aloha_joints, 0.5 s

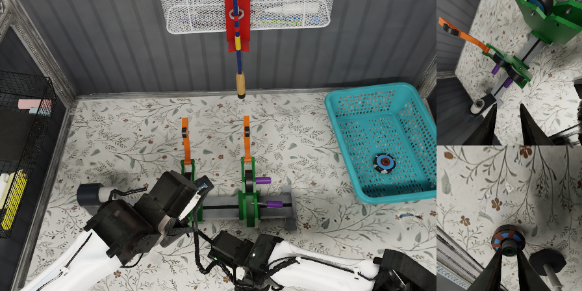R joints 60 101 61 -46 1 -1, 150 -29 39, 3 6 -100, 89 -46 0, 23. L joints -42 76 70 -59 -21 17, 266 150 212, 52 1 -85, -69 -58 -43, 33. Camera -16 -7 924, 53 7 -85, 2 -100 -7
[-0.725, 1.332, 1.216, -1.037, -0.363, 0.303, 0.37, 1.043, 1.763, 1.069, -0.802, 0.016, -0.024, 0.25]

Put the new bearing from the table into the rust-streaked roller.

[-0.725, 1.332, 1.216, -1.037, -0.363, 0.303, 0.37, 1.049, 1.735, 1.013, -0.767, 0.013, -0.024, 0.21]
